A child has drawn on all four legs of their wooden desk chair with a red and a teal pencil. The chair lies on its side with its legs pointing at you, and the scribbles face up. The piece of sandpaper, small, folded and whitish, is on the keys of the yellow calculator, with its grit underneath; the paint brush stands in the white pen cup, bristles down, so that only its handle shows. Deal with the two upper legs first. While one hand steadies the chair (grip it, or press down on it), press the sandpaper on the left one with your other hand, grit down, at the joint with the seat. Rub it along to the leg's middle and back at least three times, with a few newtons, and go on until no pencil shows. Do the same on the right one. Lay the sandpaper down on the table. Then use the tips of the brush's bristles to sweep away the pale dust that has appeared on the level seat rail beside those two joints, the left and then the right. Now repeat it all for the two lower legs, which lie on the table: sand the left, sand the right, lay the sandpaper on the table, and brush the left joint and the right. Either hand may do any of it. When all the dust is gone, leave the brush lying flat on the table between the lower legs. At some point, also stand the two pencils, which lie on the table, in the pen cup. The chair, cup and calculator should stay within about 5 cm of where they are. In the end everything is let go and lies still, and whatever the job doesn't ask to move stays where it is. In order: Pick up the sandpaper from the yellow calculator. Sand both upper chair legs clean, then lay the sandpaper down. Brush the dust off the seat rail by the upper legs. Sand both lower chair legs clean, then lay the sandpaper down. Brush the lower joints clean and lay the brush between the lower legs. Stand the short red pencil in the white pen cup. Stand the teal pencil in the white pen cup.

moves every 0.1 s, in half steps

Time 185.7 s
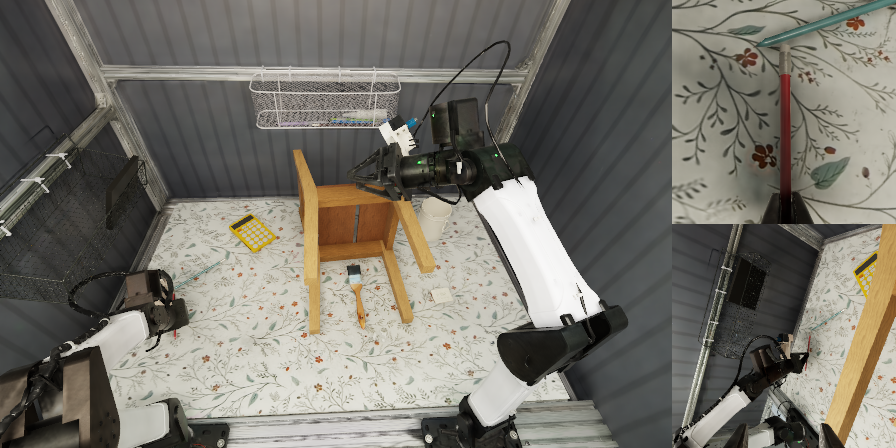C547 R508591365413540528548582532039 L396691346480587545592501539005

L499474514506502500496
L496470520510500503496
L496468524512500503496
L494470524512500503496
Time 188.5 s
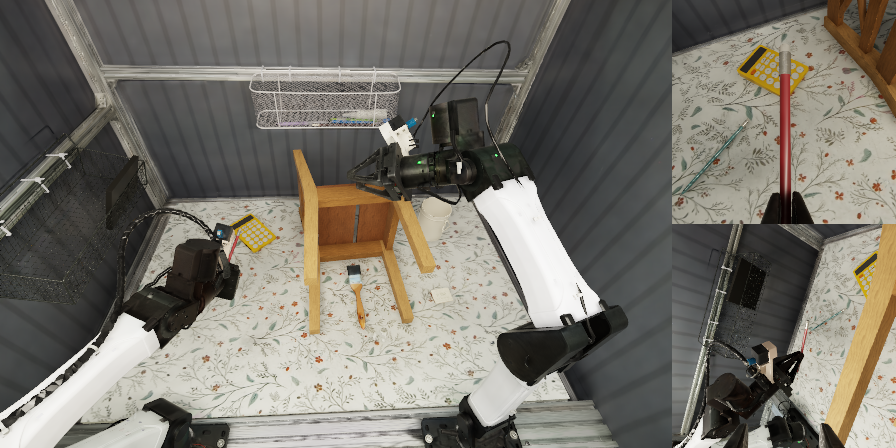C547 R508591365413540528548582532039 L440646358499558581596522485005

L569414522524532526496
L572416526526532524496
L574418528526532522496
L578418528528534520496
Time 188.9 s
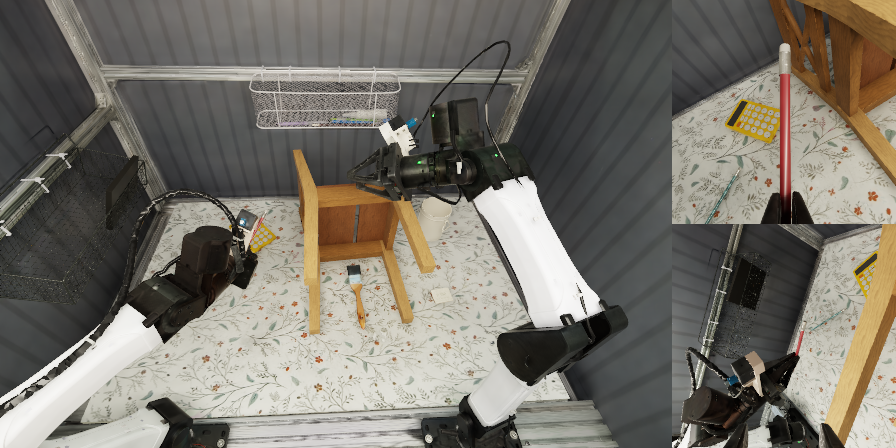C547 R508591365413540528548582532039 L453632360512548587590532470005

L580414526531536518496
L586414525531538515496
L593414521531540513496
L599416518531542511496
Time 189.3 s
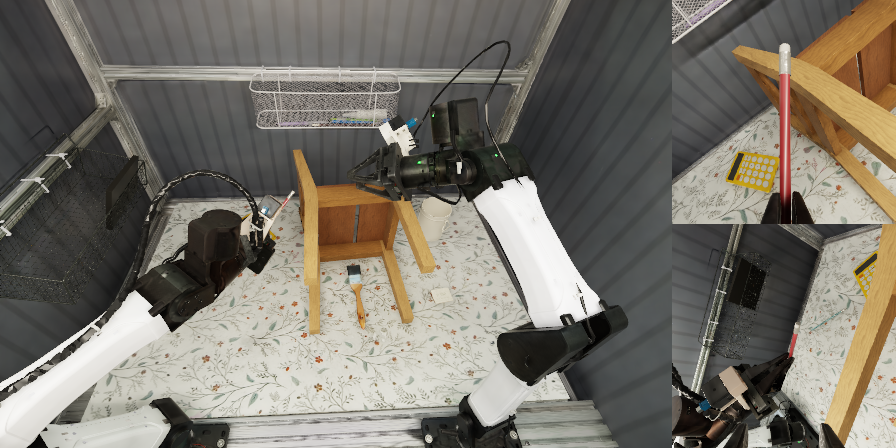C547 R508591365413540528548582532039 L467619363527536589581542459005

L603416512531544511496
L594430505527540508496
L584442499524534506496
L554466498516522505496
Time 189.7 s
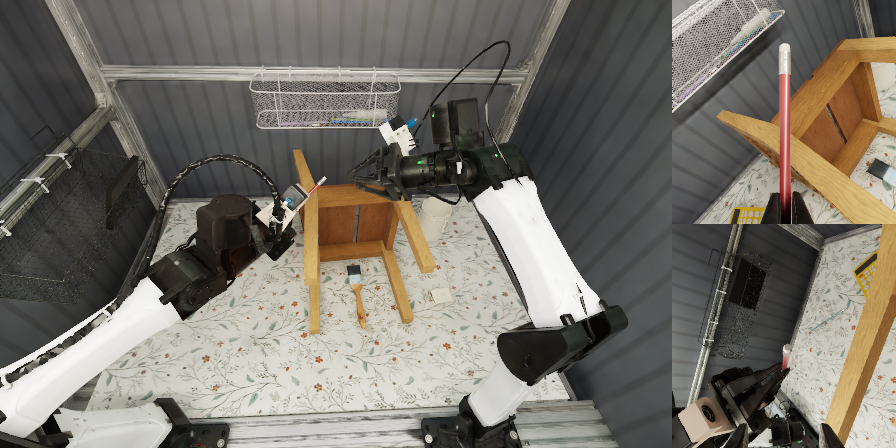C547 R508591365413540528548582532039 L481608363543526586571549450005

L532484503510512505496
L513496507506506504496
L509500507
L507500507
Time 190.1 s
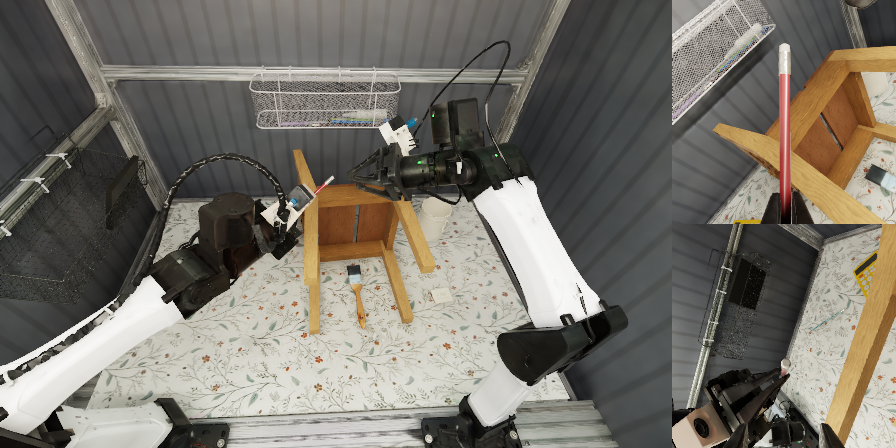C547 R508591365413540528548582532039 L483607363546525585569551448005

L505500508
L506500506
L502498504
L500496502
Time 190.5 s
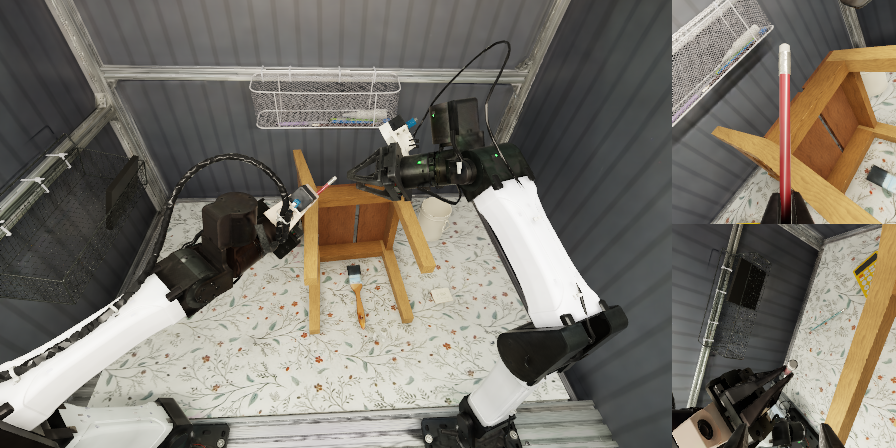C547 R508591365413540528548582532039 L484607363546524585568552448005

L498496502
hold
hold
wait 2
R484510505498498502500
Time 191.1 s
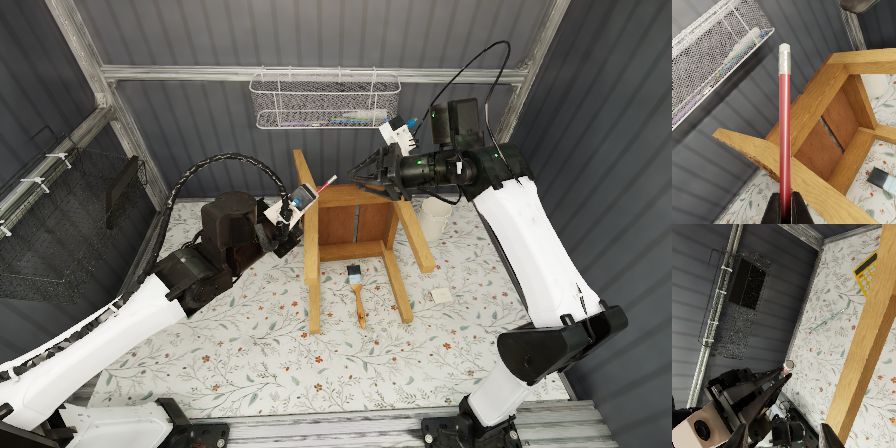C547 R508591365413540528548582532039 L484606363547524585568552448005

R469518508496496502500
R455524514496496504495
R448522518498496504495
R456520521
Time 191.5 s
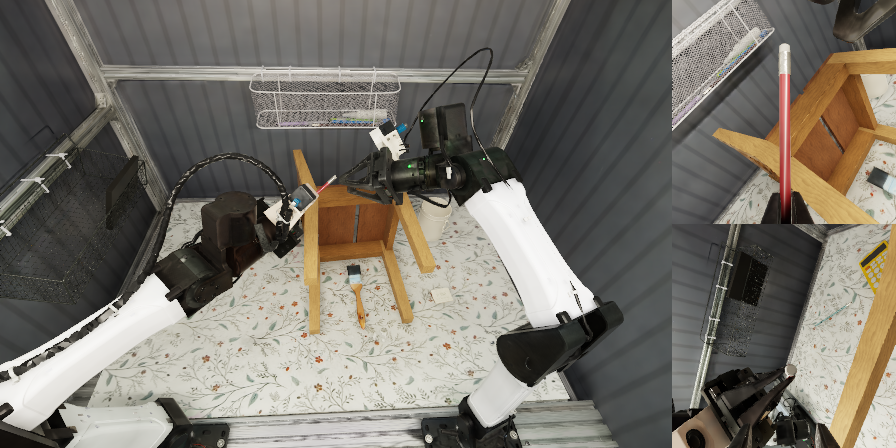C547 R503594365412539525546583530035 L484606363547524585568552448005

R462522527
R464522529
R462524527
R468524526
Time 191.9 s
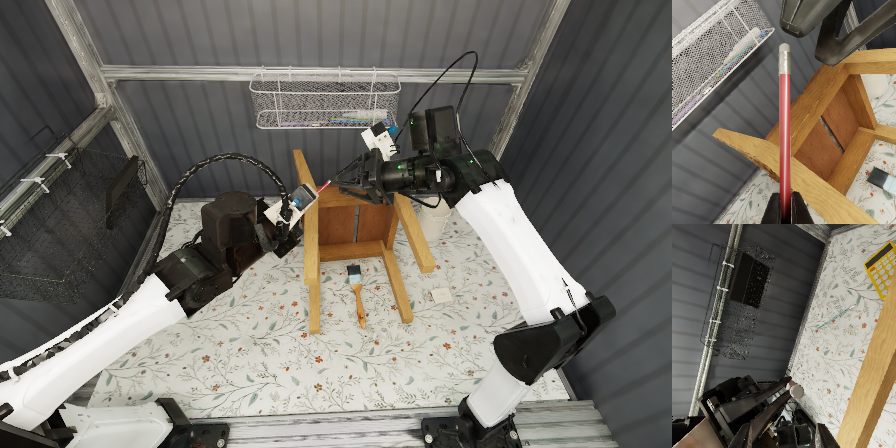C547 R500594366411539525545584531035 L484606363547524585568552448005

R470522524500500500495
R472522524500500500495
R470522524
R468524524
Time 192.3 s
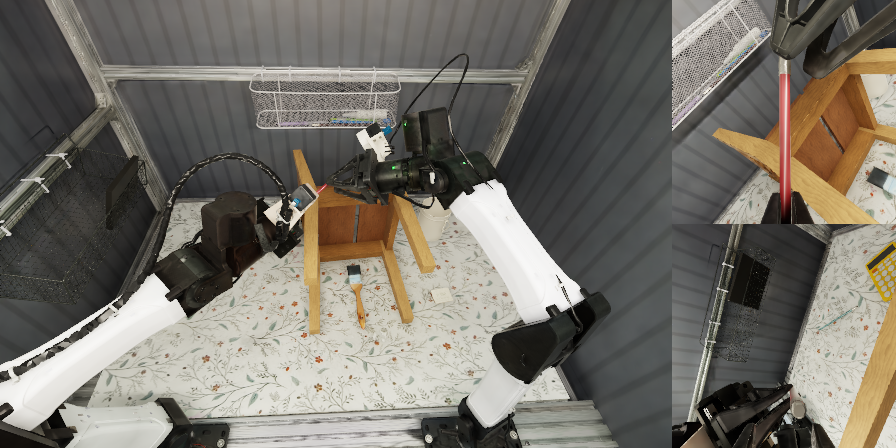C547 R497596367411538525545584531031 L484606363547524585568552448005

R470524522
R476522520500500498495
R480518519500500498495
R482518519
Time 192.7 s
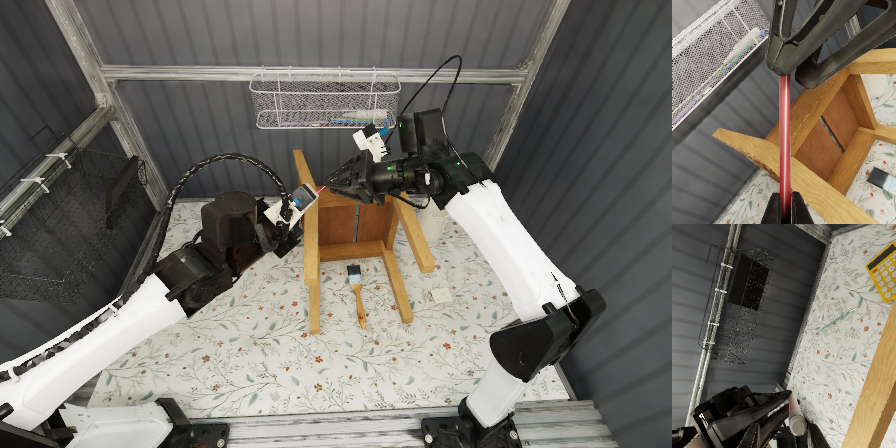C547 R496596368411539526545584531027 L484606363547524585568552448005

R483518517
R485516517
R487512513
R493504509500500500473
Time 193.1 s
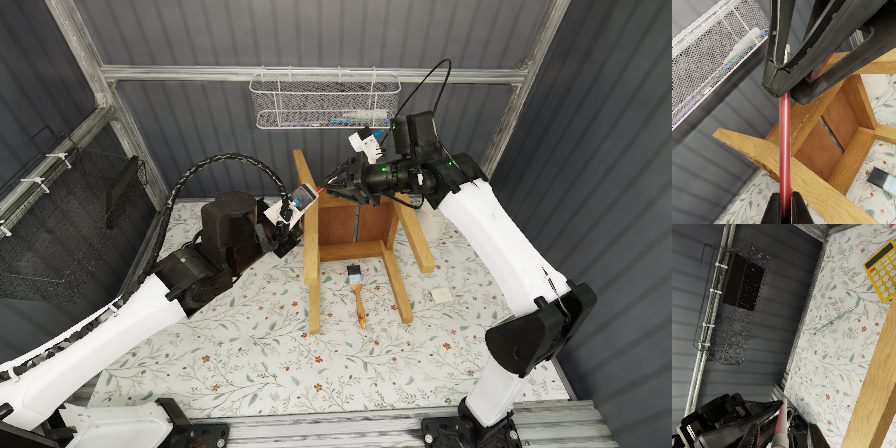C547 R494599369412540525546584530027 L484606363547524585568552448005

R498496502502500502473
R500492500502500502490
R502494500502500500495
R502494500502500500495
R502494500502500500495
R502494500
R502494500
R500494500
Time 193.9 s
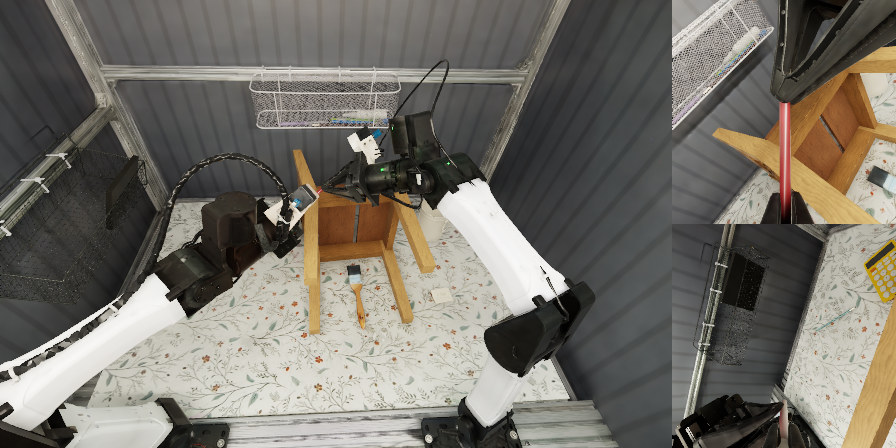C547 R494599370412540525546584530005 L484607363547524585567553448005

R500494500
R500496500
hold
hold
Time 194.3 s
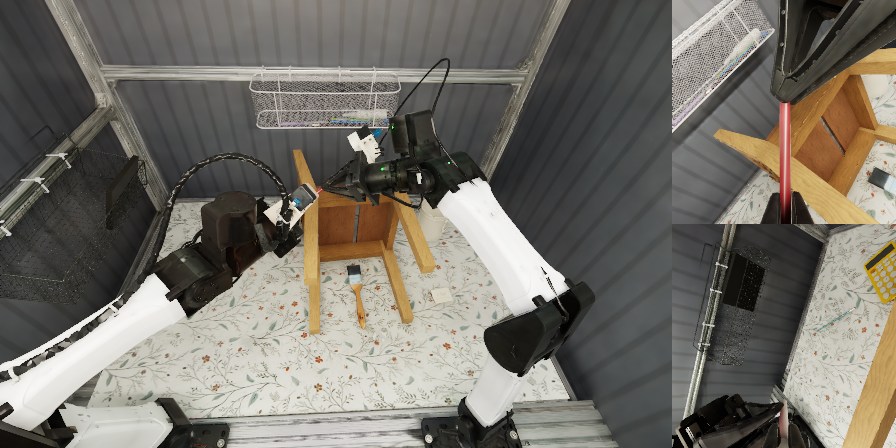C547 R494599370412540525546583530006 L484606363547524585567553448005

hold
L500504500498498500534
L500502500498498500534
L500504500498498500523
R500504500
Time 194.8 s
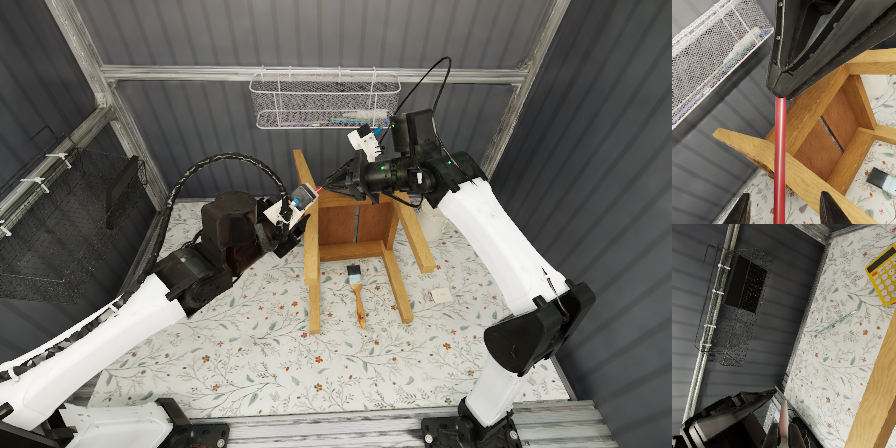C547 R494598370412539526546583531006 L484606363547524585568552448038

R500506498
R500506500
R516506521500502500495 L488492479498498502500
R531508543500504498495 L475482456496498502500
R552492550506512494495 L453496456486494503500
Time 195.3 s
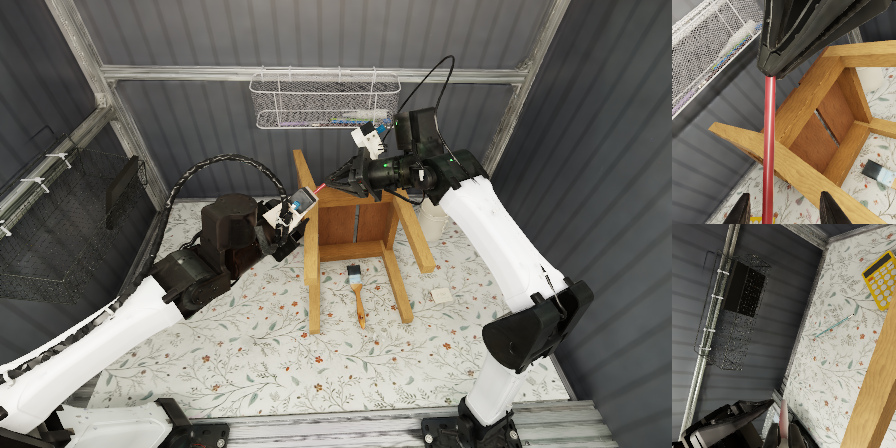C547 R496598374412539528546583531006 L483607360546527584567551447038

R565480545511518491495 L433508465478488504500
R562474527513520489495 L429526482473486506500
R565472521515522487495 L428556498467486509500
R570476522513524485495 L430574502465490511500
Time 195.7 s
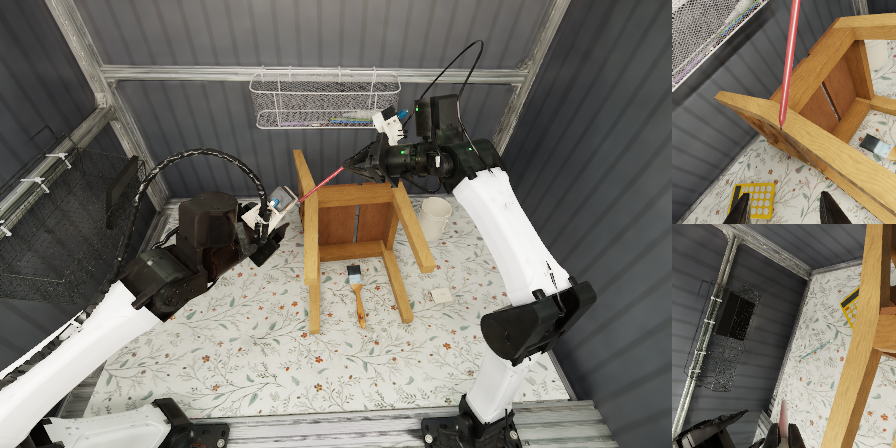C547 R506593381417539540552579532006 L472610359538538584570547447038

R580474522515526483495 L429576504465492509500
R563478513511520487495 L454556496473498506500
R561484513511520487495 L458558497473500506500
R567488513511522487495 L458564501473502506500
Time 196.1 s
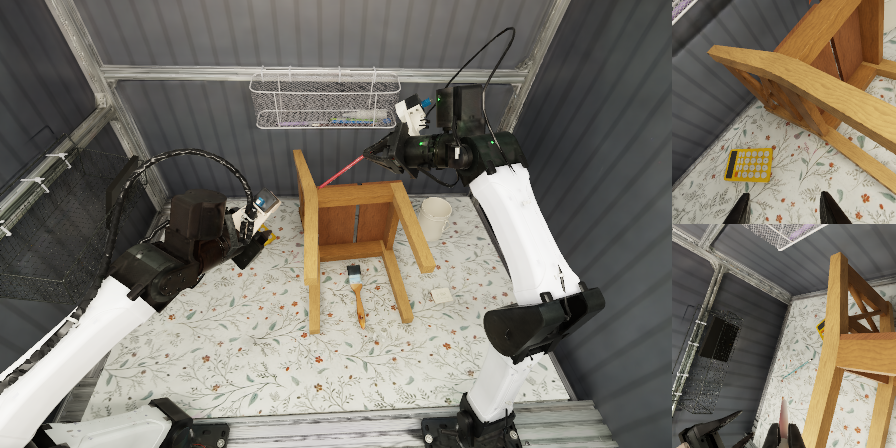C547 R515590385423540551559575530006 L464617360533549581571543445038

R579480516515526485495 L443574509469500508500
R567476509515520487495 L461564505475502508500
R568470505517520487495 L465572505471506508500
R570468504519520485495 L463576505471506508500
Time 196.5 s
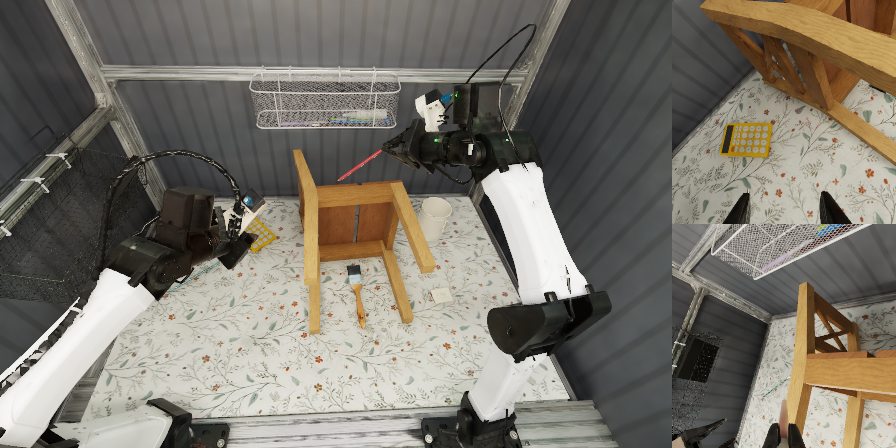C547 R526589390433541562567569527006 L454625363528560575573537443038

R580468508521524484495 L447582512469502510500
R568470503517520485495 L463568505475504508500
R568474507519518485495 L466568503473508508500
R569478512519518483495 L461570505473508508500
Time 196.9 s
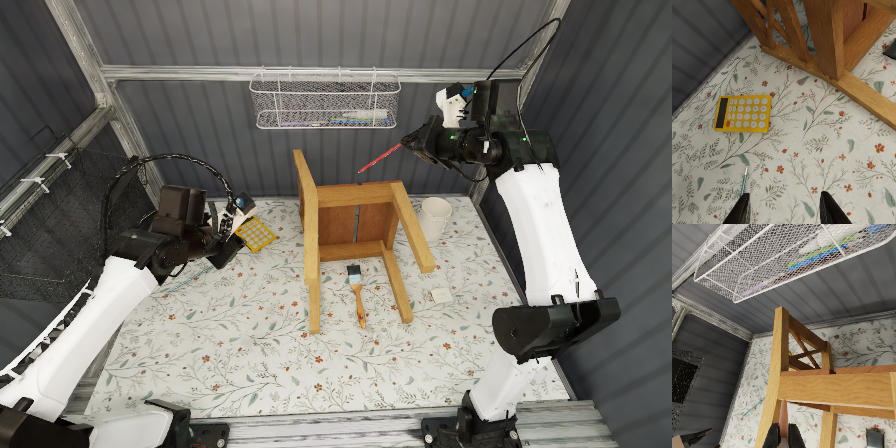C547 R536587394442541570574563524006 L445634366523570568574533441038

R581480516522522482495 L449578512469504510500
R565482511517518483495 L465560507475506508500
R565490511518518481495 L467554507477508506500
R567496515520518480495 L461550509477508506500
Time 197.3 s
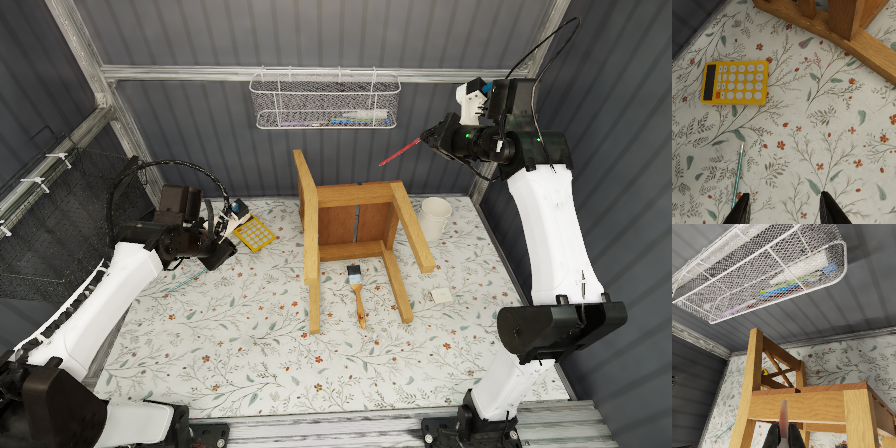C547 R546586397451540578579557521006 L438644369519578559573529438038

R579502520520520478495 L449560514473506508500
R565494515518516481495 L463552509477506506500
R563498517520516478495 L465554505475508506500
R563506519520516476495 L461554507475508506500
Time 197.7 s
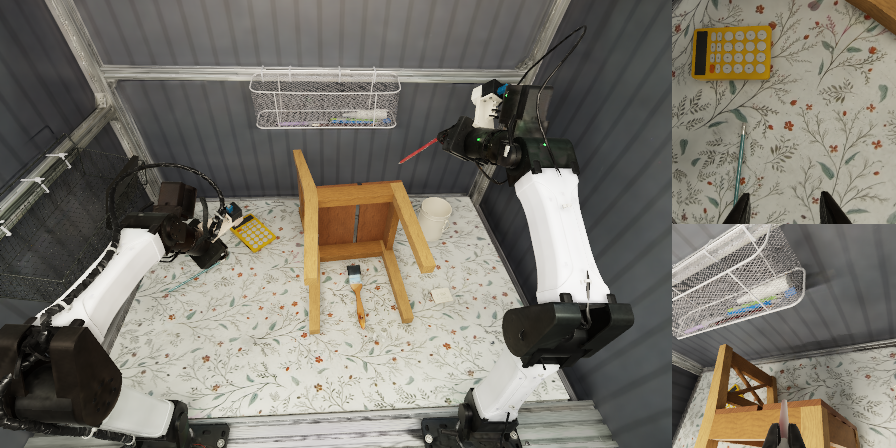C547 R557590402462539584586547517006 L430652372514586549573524436038

R572520524518518473495 L449562514473506508500
R563508519518514477495 L461556505477506506500
R559512519518514475495 L462558501475508506500
R553518518518512473495 L457556505473508508500
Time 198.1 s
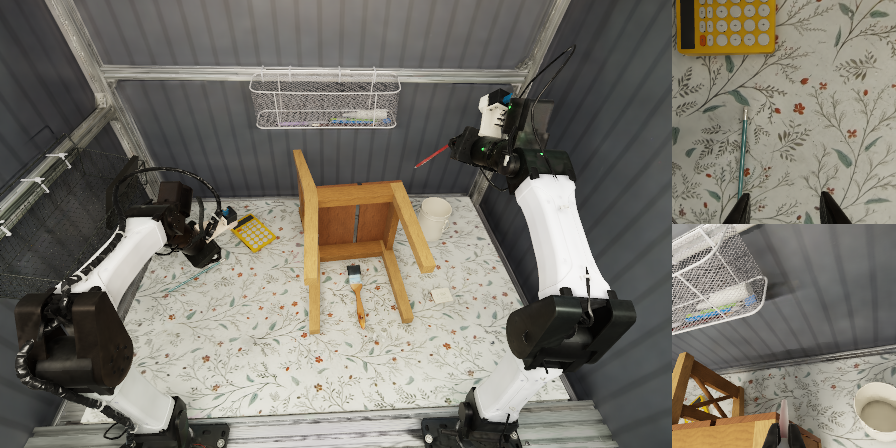C547 R566596406472539588592538512006 L422661375511591539572520434038

R559530521516514471495 L445564512471506510500
R549518514516510477495 L456558502473504508500
R547520514516510475495 L456562496471506510500
R541526513516510473495 L452560498471506512500
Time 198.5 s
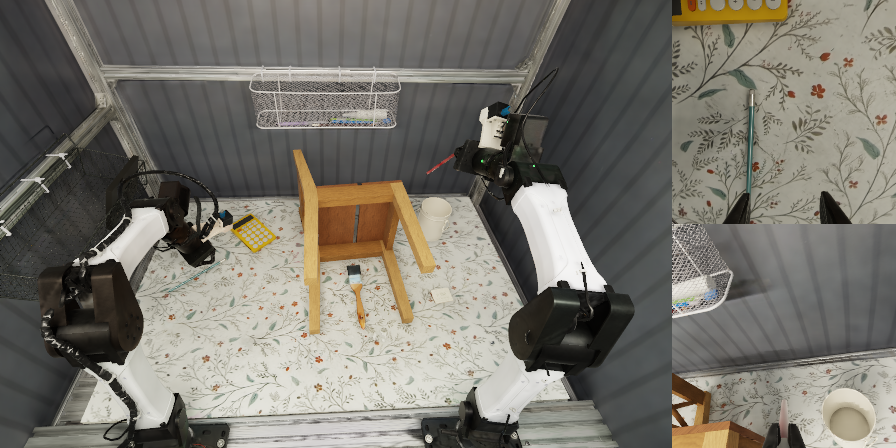C547 R573605410480539590596527509006 L415669379507595529571515431038

R541542515512510471495 L443568506467506513500
R535526511512508477495 L454560496471504510500
R533528511512508477495 L455564490467506509500
R529538512512508475495 L455564490467506511500
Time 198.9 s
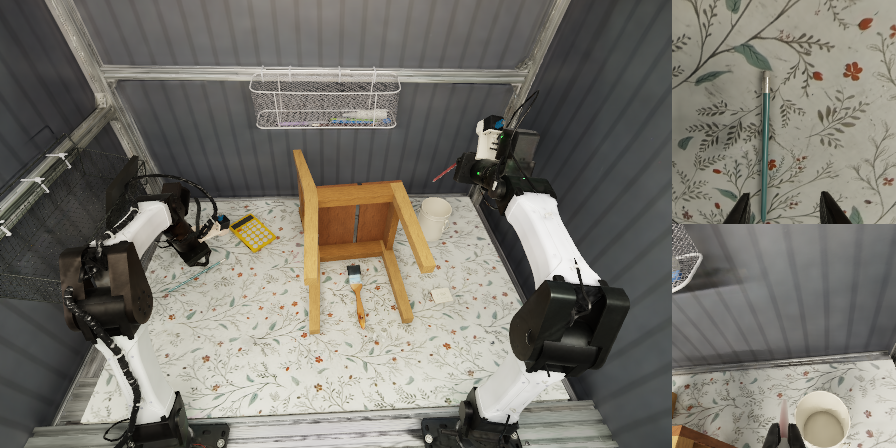C547 R578614413486539591598517507006 L408677383502598518570512430038

R529562514508510473495 L446572498463506513500
R523544510508508479495 L459562487467506509500
R519540512508508481495 L470554476467506509500
R517548515506508480495 L478544472471506508500
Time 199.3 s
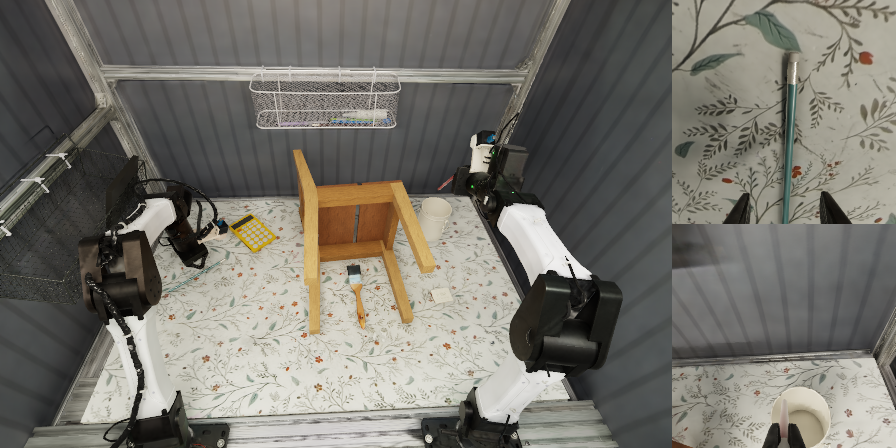C547 R581623414493538592600508505006 L401686386496600507569508428038

R515570517502508480495 L480542478471506508500
R510588523495506486495 L486538477476504504500
R504596526491504489495 L492530471478504502500
R500580522493502493495 L497518468482504501500
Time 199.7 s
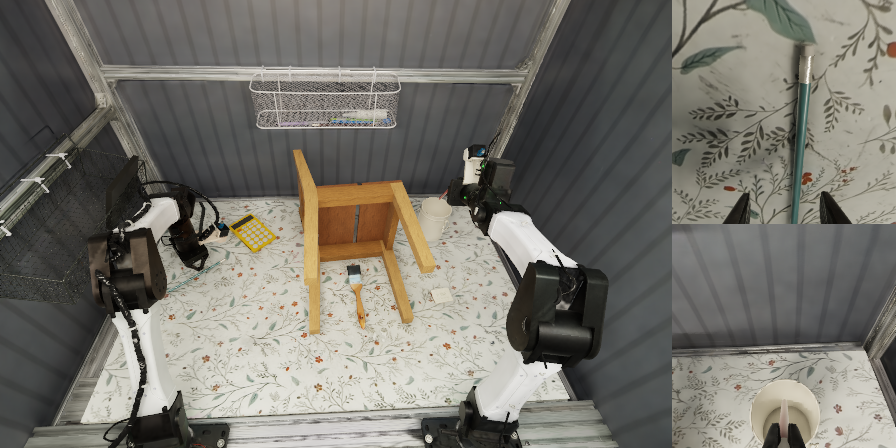C547 R582636417497542591600502502006 L400689386493600502568507427038

R498580520492502495495 L498512474486504499500
R496582520494502496495 L500512476486504497500
R497566516496502496495 L500512476486504497500
R497576514494502498495 L500512478488502497500
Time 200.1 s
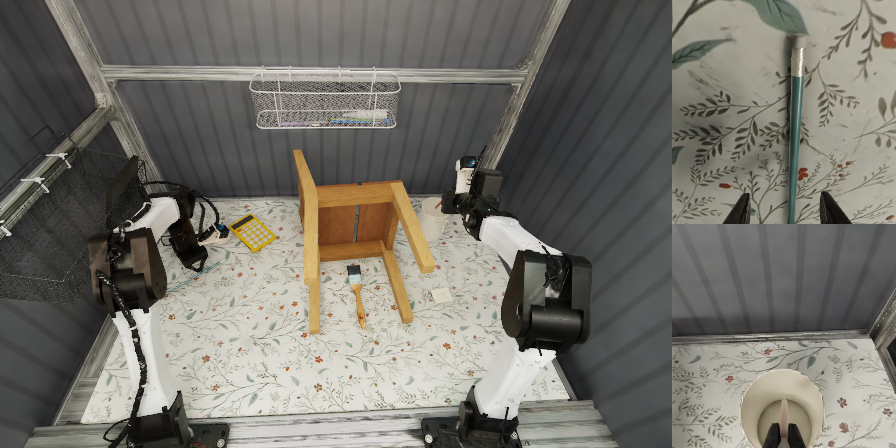C547 R582645420498544590600501502006 L399689385493600500567505426038

R497572514494500498495 L499510482492500499500
R497558512 L499506488
R497560510 L501506492
R495554508496500498495 L500506494
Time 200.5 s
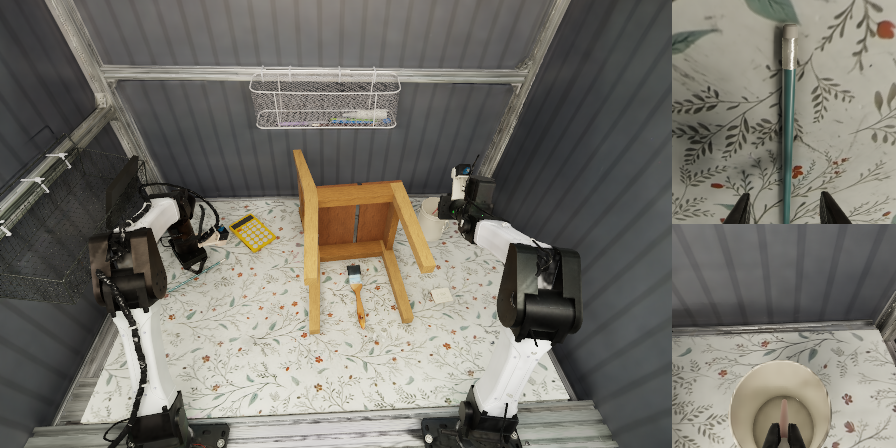C547 R583654423498546589600501501006 L399690384493600497567502426038

R495550508 L500504494
R496544506494500498495 L500502496
R496542502494500498495
R496538502
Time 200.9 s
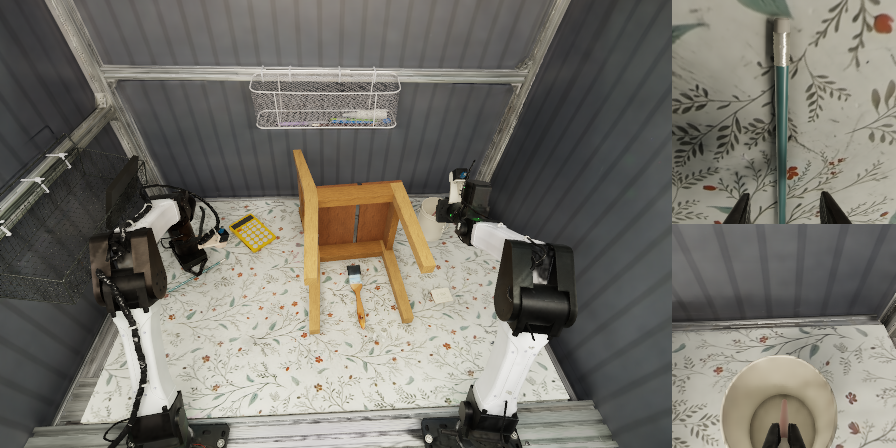C547 R583659424498547588600501502006 L399691383493600496567501426038

R494536502
R494538502 L500498504
R494538502 L500498504
R496540500494500498495 L500498504
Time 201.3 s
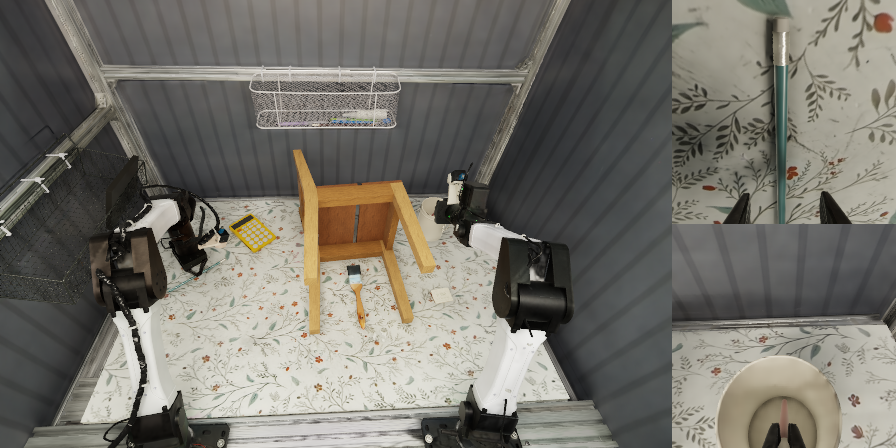C547 R583661425498547588600501502006 L399691383493600496567501426038

R496536498494502498495 L500498504
R496530496494502498495 L500498504
R496524496
R494522496
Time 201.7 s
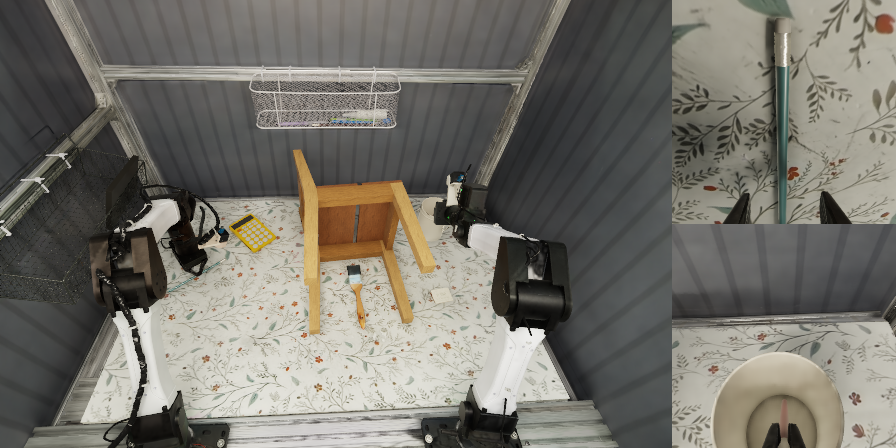C547 R583662425499547588600500501006 L399691383493600496567502426038

R494522496
R494522496
R496522494
R498518496
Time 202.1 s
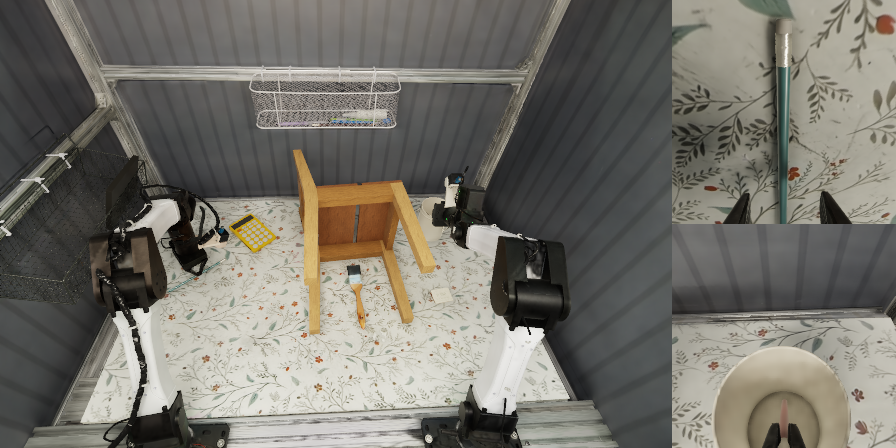C547 R582664425499549587600500501006 L399691383493600496567502426038

R500510498
R500500500
hold
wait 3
L496512498
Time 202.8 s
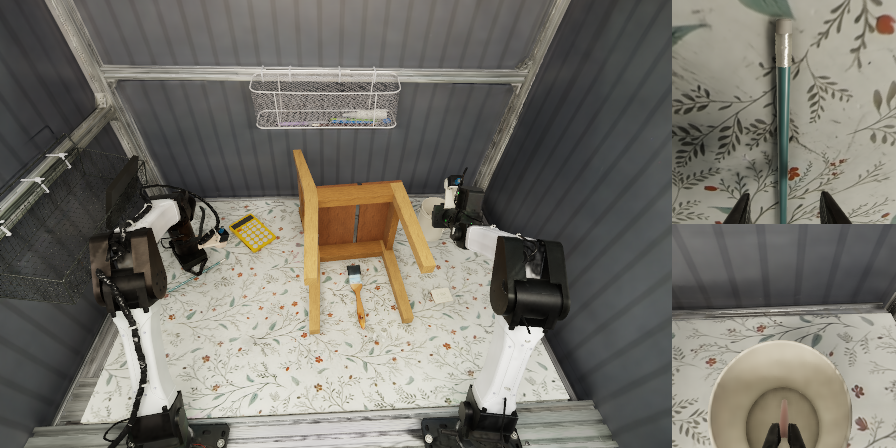C547 R582665425500549587600499501006 L399691383493600496567502426038

L494526494
L493536491
L493540489
L494532498
